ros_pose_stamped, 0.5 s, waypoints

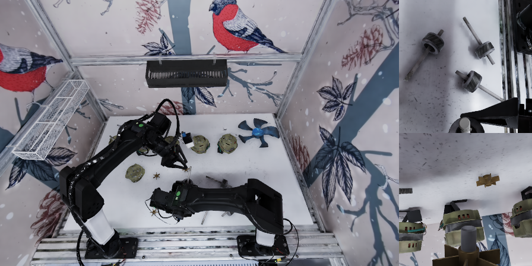R 215 -1 133, 76 -8 -64, 20 97 12, 44. L 255 6 235, -21 -69 -69, -94 -5 34, 32. Camera -121 -56 880, 64 0 -77, -2 -100 -1
right_pose: {position: {x: 0.2150, y: -0.0011, z: 0.1329}, orientation: {x: 0.117, y: 0.899, z: 0.009, w: 0.422}}
right_gripper: {position: 0.0438}
left_pose: {position: {x: 0.2550, y: 0.0061, z: 0.2354}, orientation: {x: 0.708, y: -0.587, z: 0.151, w: 0.362}}
left_gripper: {position: 0.0320}

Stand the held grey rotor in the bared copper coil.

right_pose: {position: {x: 0.2150, y: -0.0011, z: 0.1327}, orientation: {x: 0.117, y: 0.899, z: 0.009, w: 0.422}}
right_gripper: {position: 0.0000}
left_pose: {position: {x: 0.2475, y: -0.0132, z: 0.2117}, orientation: {x: 0.710, y: -0.582, z: 0.144, w: 0.369}}
left_gripper: {position: 0.0316}
